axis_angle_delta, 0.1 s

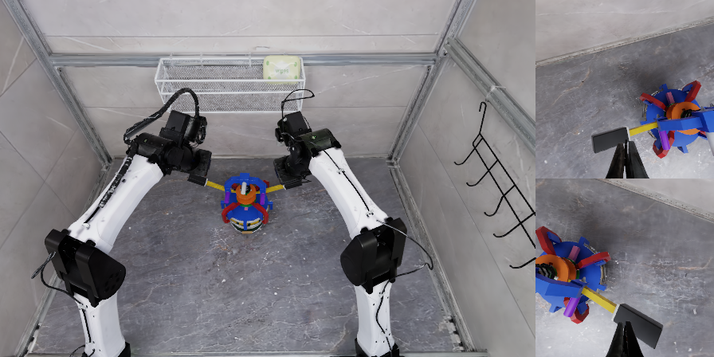R 456 -123 232, 45 12 -88, 33 -94 3, 0. L 472 127 264, 61 -13 -79, -26 -96 -4, 0. Camera -120 -51 885, 65 -1 -76, -2 -100 0

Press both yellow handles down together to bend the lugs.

right position: 0.0 0.0 -0.1; rotation: -0.70 0.68 0.24 0.3
left position: -0.5 0.4 -3.3; rotation: 0.24 0.89 -0.38 9.0
